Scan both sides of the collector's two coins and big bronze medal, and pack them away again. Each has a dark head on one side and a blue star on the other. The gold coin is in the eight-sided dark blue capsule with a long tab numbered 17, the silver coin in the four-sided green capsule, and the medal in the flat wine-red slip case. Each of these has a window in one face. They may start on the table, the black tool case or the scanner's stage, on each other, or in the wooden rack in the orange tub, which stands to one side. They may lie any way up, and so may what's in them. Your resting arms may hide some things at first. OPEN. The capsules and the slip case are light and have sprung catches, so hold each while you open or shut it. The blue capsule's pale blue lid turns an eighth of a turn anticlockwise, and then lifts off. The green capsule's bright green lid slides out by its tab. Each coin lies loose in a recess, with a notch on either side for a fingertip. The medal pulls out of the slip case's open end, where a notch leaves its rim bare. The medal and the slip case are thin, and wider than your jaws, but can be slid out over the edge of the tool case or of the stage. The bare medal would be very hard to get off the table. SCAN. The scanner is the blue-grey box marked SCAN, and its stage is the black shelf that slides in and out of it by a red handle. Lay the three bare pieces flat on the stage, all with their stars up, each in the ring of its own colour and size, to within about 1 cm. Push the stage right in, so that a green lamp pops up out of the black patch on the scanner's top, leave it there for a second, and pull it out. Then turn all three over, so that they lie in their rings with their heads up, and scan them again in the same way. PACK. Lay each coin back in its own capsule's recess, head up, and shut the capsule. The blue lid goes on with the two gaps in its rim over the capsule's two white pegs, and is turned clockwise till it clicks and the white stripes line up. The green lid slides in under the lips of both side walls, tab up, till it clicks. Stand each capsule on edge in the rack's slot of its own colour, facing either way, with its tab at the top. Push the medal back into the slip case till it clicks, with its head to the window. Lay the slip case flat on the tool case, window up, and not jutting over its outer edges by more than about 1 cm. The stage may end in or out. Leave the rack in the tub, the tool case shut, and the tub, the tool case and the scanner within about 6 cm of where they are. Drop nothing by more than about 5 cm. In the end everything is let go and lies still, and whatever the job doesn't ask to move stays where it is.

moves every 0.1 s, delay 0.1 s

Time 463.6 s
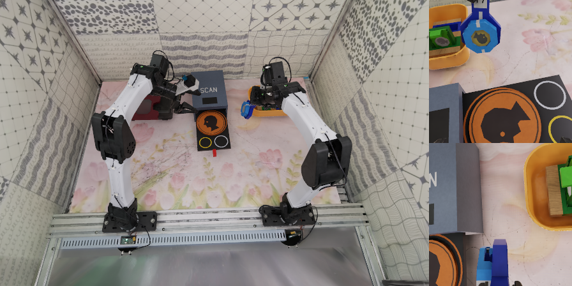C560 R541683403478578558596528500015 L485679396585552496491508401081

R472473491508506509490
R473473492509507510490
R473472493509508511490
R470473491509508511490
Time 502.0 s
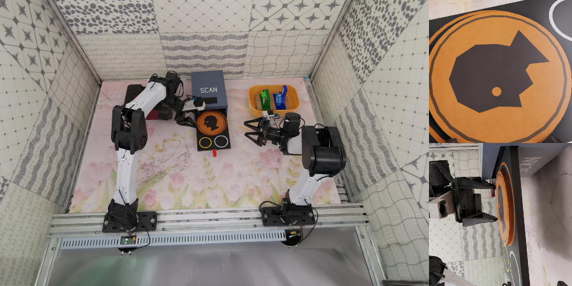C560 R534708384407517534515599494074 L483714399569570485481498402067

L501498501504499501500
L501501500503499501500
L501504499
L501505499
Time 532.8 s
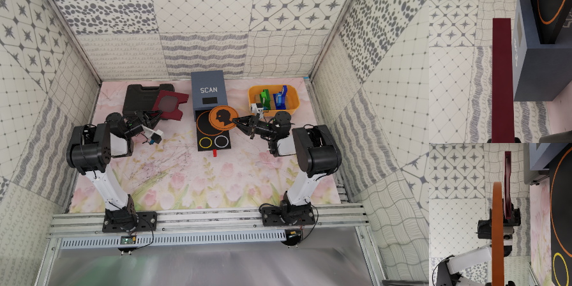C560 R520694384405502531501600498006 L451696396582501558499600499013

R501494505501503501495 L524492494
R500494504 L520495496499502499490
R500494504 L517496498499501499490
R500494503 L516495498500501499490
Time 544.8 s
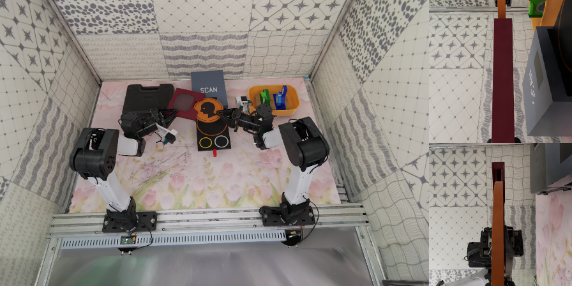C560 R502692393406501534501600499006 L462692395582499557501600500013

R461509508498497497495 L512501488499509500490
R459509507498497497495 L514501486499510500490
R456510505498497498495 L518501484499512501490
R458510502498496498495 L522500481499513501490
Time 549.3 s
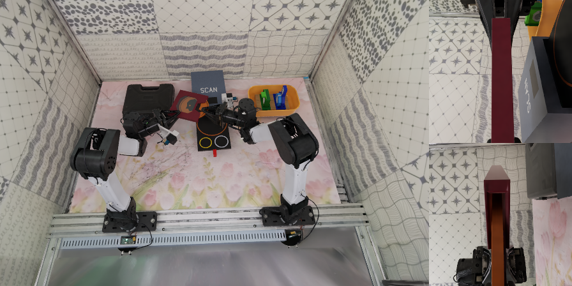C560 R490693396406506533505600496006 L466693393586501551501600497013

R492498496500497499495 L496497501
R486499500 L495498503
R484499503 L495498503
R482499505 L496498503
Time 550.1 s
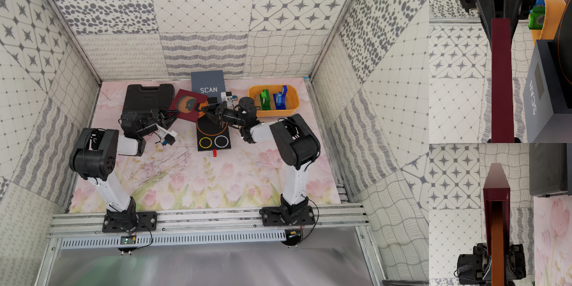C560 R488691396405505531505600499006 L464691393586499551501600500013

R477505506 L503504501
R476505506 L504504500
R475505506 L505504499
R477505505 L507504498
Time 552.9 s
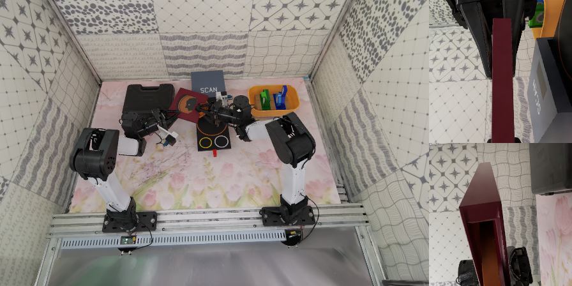C560 R484691397405505530503600494022 L466691392587499549498600505013

R509505499504501501505 L496502504493497497490
R510505499505501501500 L495501506495496497490
R512504500505502501500 L494498507497495498490
R508505500504502500500 L495498506499496499490
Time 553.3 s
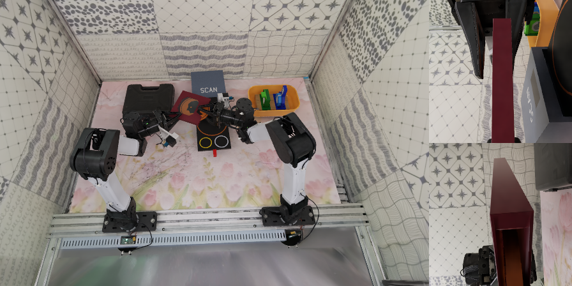C560 R487691395404501530499600495026 L467692391588501547499600500013

R503505501504502499500 L496498505500497499490
R509505498503502498500 L497498504
R516506496503502498500 L498498503
R520506495503502497500 L498498503
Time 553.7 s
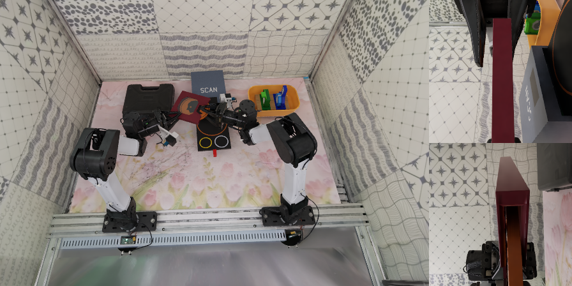C560 R490691394405500530498600495026 L466692392587501549500600498013

R514506499503501497500 L498498502
R510507499503501497500
R508508498503501497500
R510509498502501497500
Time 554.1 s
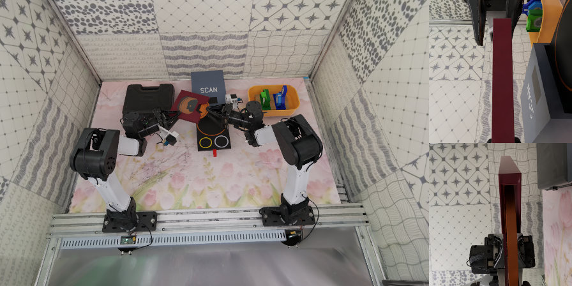C560 R495690392405499530498600496026 L466692392587500550501600499013

R509509499502501497500
R508510500502502497500
R508512499501502497500
R508512499501502497500
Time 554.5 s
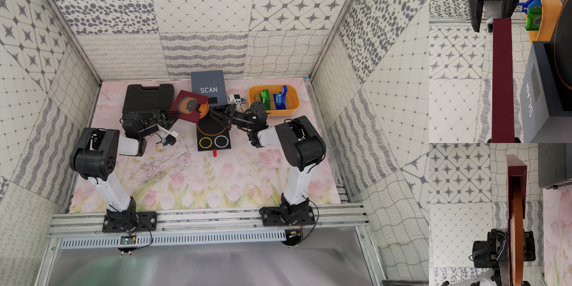C560 R498689391405499530498600497026 L466692392587500550500600499013

R506511501501502497500
R503511503501502497500
R500511503501501497500
R500512503501501497500
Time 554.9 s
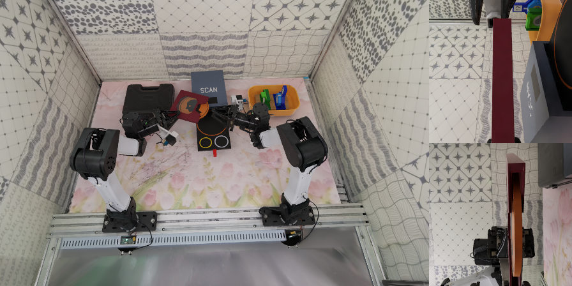C560 R499689391404498529497600498026 L466692392587500550500600499013

R500512504501502497500
R500513504500502497500
R500513504500502497500
R499512504500502497500
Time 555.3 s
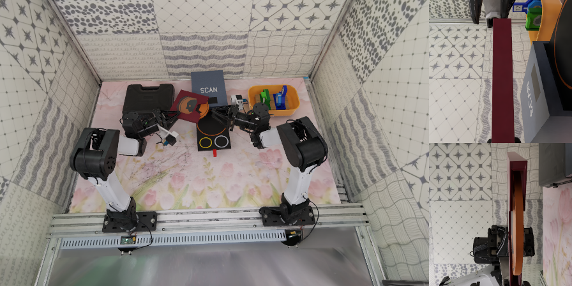C560 R499689391404498529498600499026 L466692392587500550500600499013

R499512503499502497500
R500512503498502498500
R500511503497501498500
R500507502497501499500
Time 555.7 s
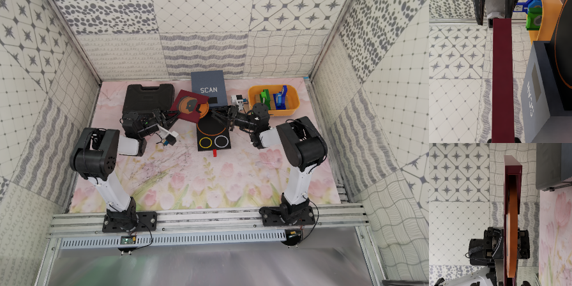C560 R499691391405500530500600500026 L466692392587500550500600500013

R499503500
hold
hold
hold
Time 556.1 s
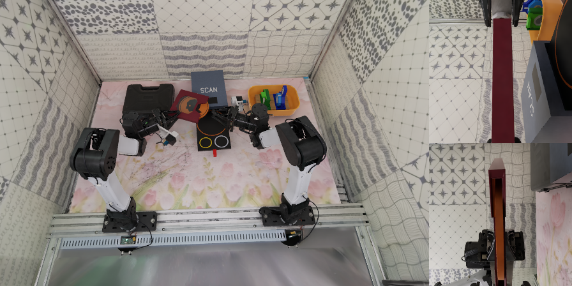C560 R500692392405501531501600498026 L466692392587500550500600500013

hold
R500499499500499501474
R500498500500499501474
R500498500500499501490
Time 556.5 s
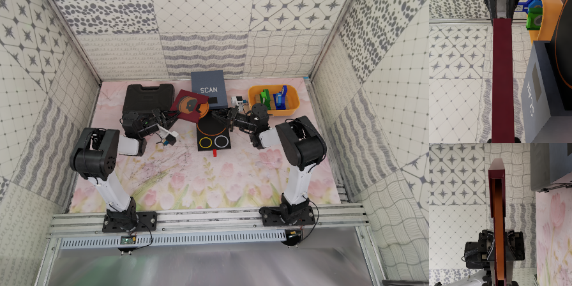C560 R500692392405501531500600498000 L466692393587500550500600500013

R499498499
R499498499
hold
R493498505
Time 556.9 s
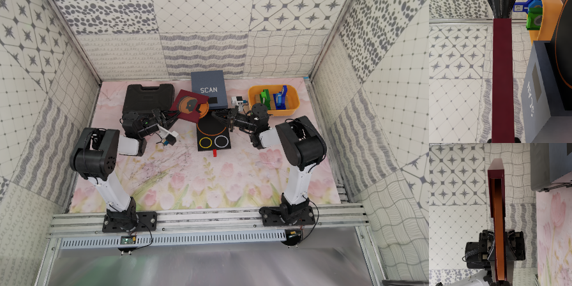C560 R500692392405501531500600498000 L466692393587500550500600500013

R486497511502499499500
R485497512
R485495509
R488498506
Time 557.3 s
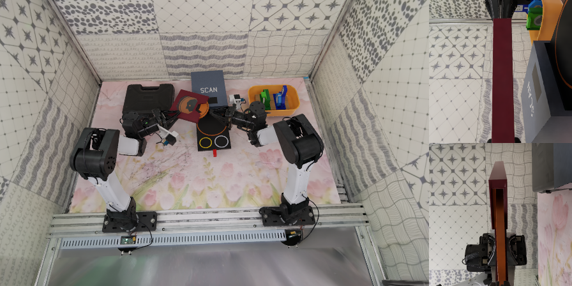C560 R496692394405500530500600499000 L466692393587500550500600500013

R489500506
R489500507
R488500507
R487499507
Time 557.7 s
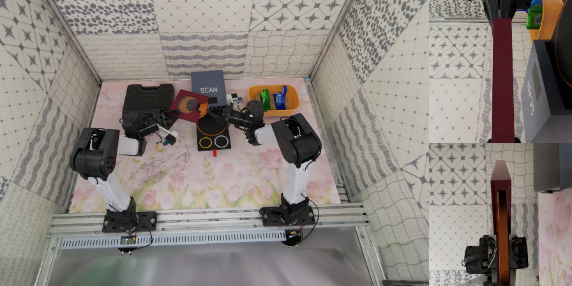C560 R494692395405500530500600499000 L465692393586500551500600500013

R486500506
R486499505 L503500497
R484499504 L504500496
R486499503 L505500495
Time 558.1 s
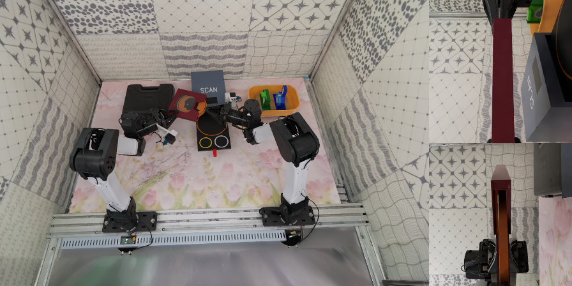C560 R492692397405500531500600499000 L464692394585500553500600500013

R486499503 L505500495
R486500503 L505501495
R488500503 L504501496
R490500502 L502501497
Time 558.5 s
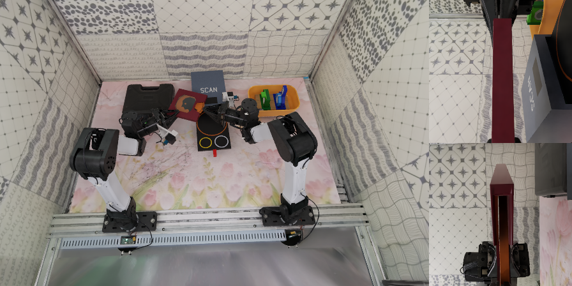C560 R489692397405500530500600499000 L465692393586500551500600500013

R494500502
R494500502
R494499503
R494500503
R494500502
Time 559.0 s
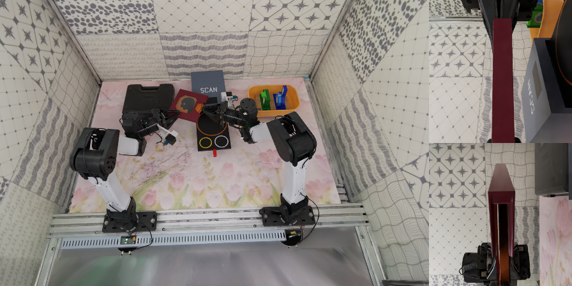C560 R489692397405501530500600499000 L465692393586500551500600500013

R496500501
R497499500 L502500498
L503500498
R509499497 L503500497
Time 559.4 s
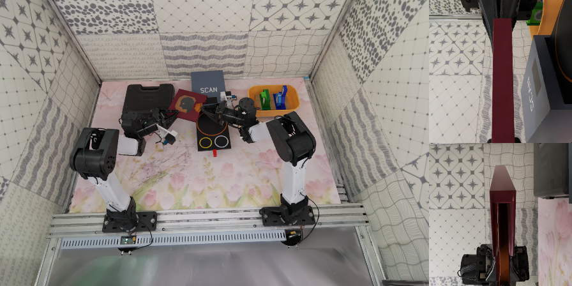C560 R488692398405501531501600499000 L464692394585500552500600500013

R518499494 L503500497
R524500492 L503500497
R524499491 L502500498
R522493490
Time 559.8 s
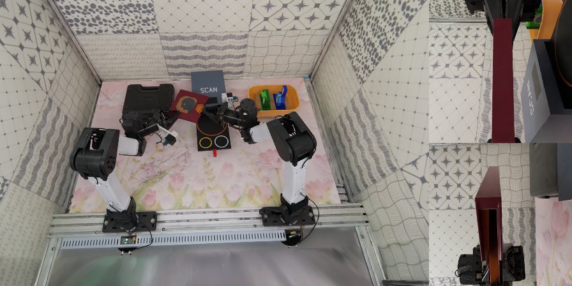C560 R491695397405504531503600496000 L467692391588500547500600500013

R521487490503499502500 L495500504500496500490
R522485490504499502500 L490500510500493500490
R521485491504500502500 L490500511500492500490
R520485491504499502500 L491500509500493500490
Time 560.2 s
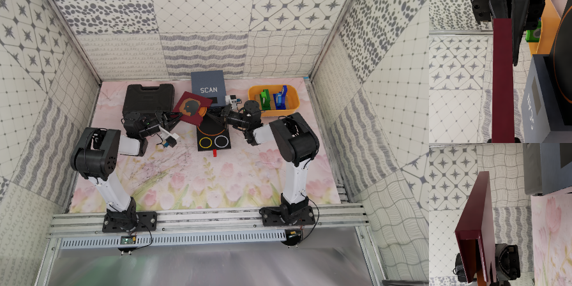C560 R495696396405504532503600495000 L468692390589500545500600500013

R518486490504499502500 L492500508500494500490
R519486491505499502500 L495500505500496500490
R518486491505499502500 L498500501
R515486492505499502500
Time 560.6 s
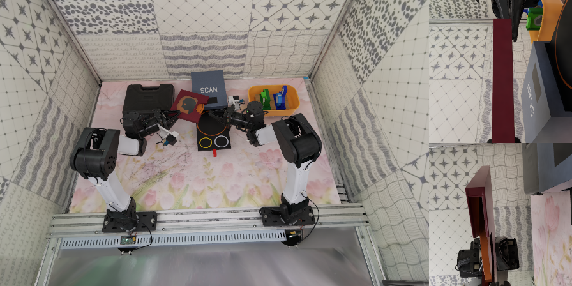C560 R498696395405504532503600495000 L466692393586500551500600499013

R512485493505499502500 L500500498
R510485493504499502500 L501499498
R510486493504499502500 L501498499
R511486494504499502500 L501498499
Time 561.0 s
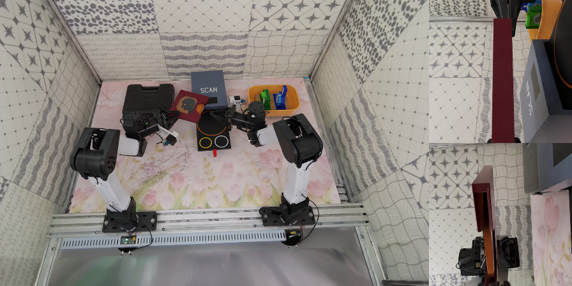C560 R499694394405503531502600497000 L466693393586500551500600499013

R509488495504499502500 L501498499
R505492497 L501499499
R501498498 L501499499
L501499499
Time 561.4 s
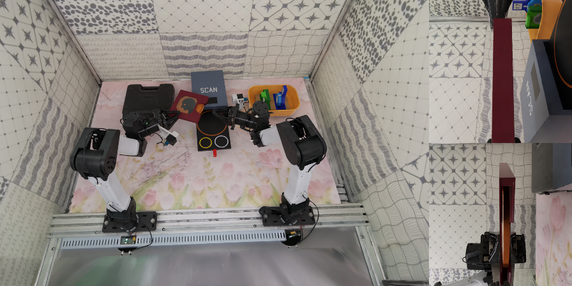C560 R500691393405501530501600501000 L466692393586500551500600499013

hold
R500502500
R500502501
hold
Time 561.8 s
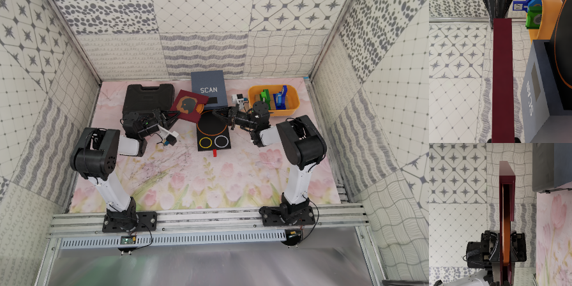C560 R500692393405501530501600500000 L466692393586500551500600500013

hold
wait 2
R508502496500501495500 L488500509496498501490
R515503491501501489500 L476502519492495502490
R521503487502500484500 L466502528489492502490
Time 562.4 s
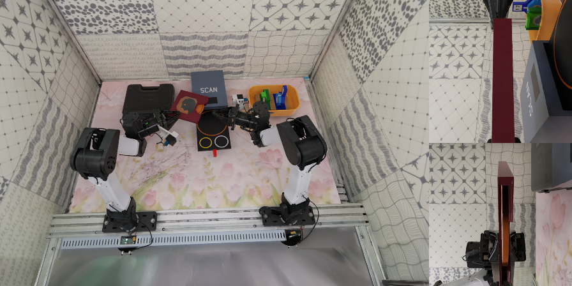C560 R502692392405503531503600499000 L464693393586502551500600496013

R516503490503499487500 L473499524492493502490
R515510488501498485500 L475500523491494502490
R516519486499498483500 L475502523489494503490
R520517483499498481500 L470502527488494503490
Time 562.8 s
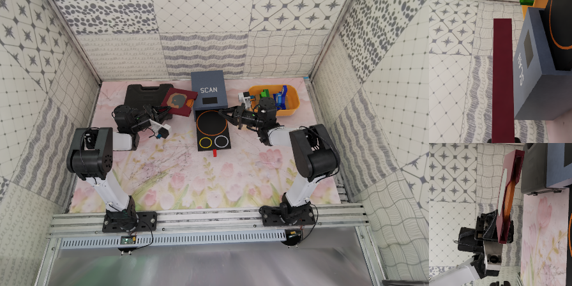C560 R508690390406514532516599504000 L455694401581508558500599487013

R523511481501498480500 L464503530487492503490
R523511480501497479500 L463506530485492503490
R523512482500497479500 L467510527484493503490
R524512483500498479500 L468515527482494503490
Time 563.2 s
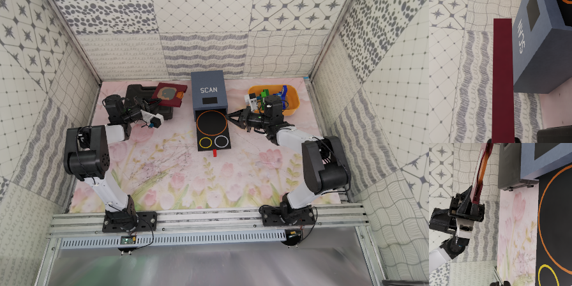C560 R516690385410530532535593509000 L441690412575515565499598478013

R525512482500498478500 L466521528480493502490
R525511481501498479500 L465524527479493502490
R525510481501498478500 L464525526479492502490
R526509480501498478500 L465523525479492502490
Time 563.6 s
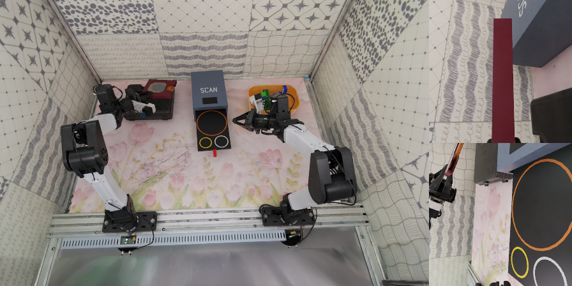C560 R523692381416544533550586512000 L431692420569525568500594466013

R525508481501498479500 L468522523481493502490
R530507479502498476500 L478530514484496501490
R534508476502498474500 L488538505488498500490
R538507474502498471500 L496535499491501499490
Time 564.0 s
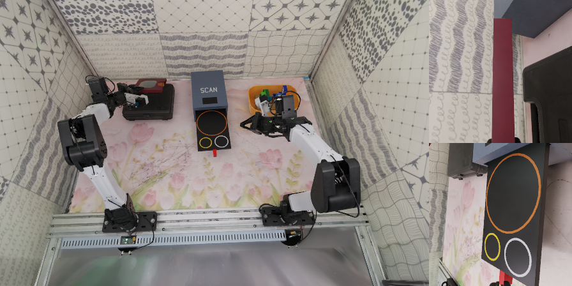C560 R531692377427558535566574516000 L422696427563534570501590456013

R539507472502498470500 L500526497493502499490
R540507472501498469500 L501517496495502499490
R541508471501498469500 L501511496496502499490
R542508472501498469500 L501511496496502499490
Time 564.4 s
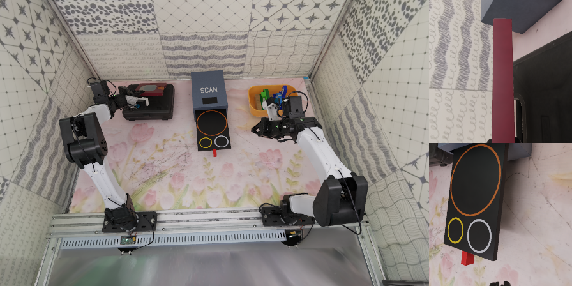C560 R542692371445573539583552520000 L422700427563535569501589454013

R542507471501498469500 L501511496496502499490
R540506473500498470500 L501510497496502499490
R536506475499499473500 L501508497497501498490
R532506479498499477500 L501504498
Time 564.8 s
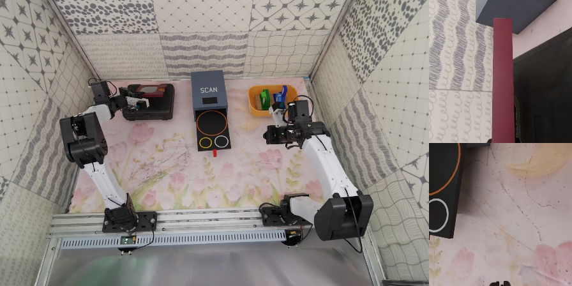C560 R553692365465583544593527523000 L422703426563538568501587450013

R523506484497499484500
R519506486497499486500 L501498499
R516506486497499488500 L502498499
R515505486497499489500 L502498499
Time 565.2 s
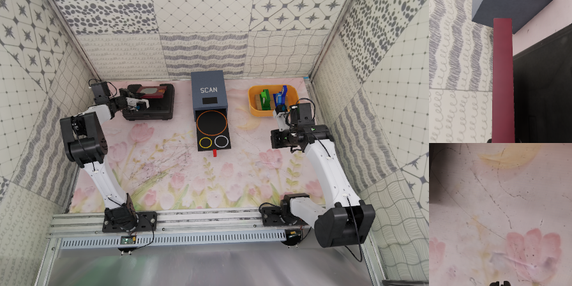C560 R559692362477586546596513524000 L422703426564538567501587450013

R514506486497499490500 L501498500
R513508486496499491500
R513509486496500491500
R512508487496500491500
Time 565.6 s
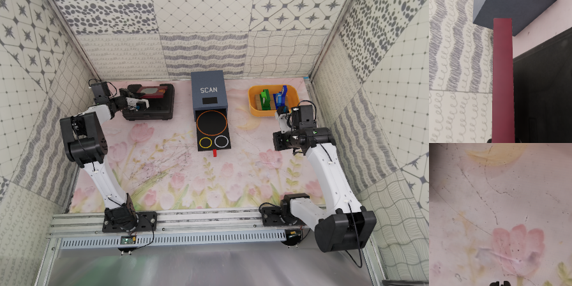C560 R563692360484586548597505524000 L422703426564537567502587450013

R510507488496500493500
R507507490496499495500
R505508491495499496500
R504508491495499497500
